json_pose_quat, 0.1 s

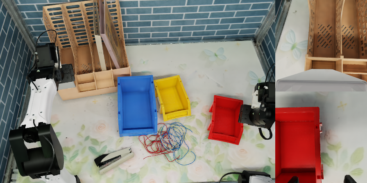R 245 -346 136, 40 -11 -91, -27 -96 0, 51. L 442 366 186, 61 12 -78, 17 -98 -1, 69. Camera -138 77 979, 52 -1 -85, -4 -100 -1
{"right": {"position": [0.245, -0.346, 0.136], "rotation": [0.027, 0.968, -0.132, 0.211], "gripper": 0.051}, "left": {"position": [0.442, 0.366, 0.186], "rotation": [0.035, -0.941, -0.080, -0.328], "gripper": 0.069}}

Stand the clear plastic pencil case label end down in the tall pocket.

{"right": {"position": [0.245, -0.345, 0.135], "gripper": 0.050}, "left": {"position": [0.444, 0.365, 0.182], "rotation": [0.026, -0.935, -0.074, -0.346], "gripper": 0.028}}
